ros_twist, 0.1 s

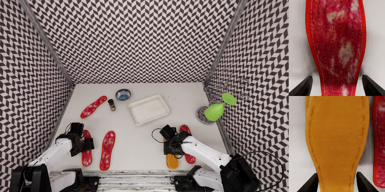R 162 -209 40, 16 -3 -99, -5 -100 2, 62. L 185 318 17, 16 5 -99, 34 -94 1, 83. Camera -117 -56 896, 63 1 -78, -1 -100 -2

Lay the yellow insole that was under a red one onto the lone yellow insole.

right_twist: {linear: {x: 0.001, y: -0.001, z: -0.015}, angular: {x: 0.03, y: -0.02, z: 0.00}}
right_gripper: {position: 0.042}
left_twist: {linear: {x: 0.001, y: -0.001, z: 0.004}, angular: {x: 0.00, y: 0.00, z: 0.00}}
left_gripper: {position: 0.083}
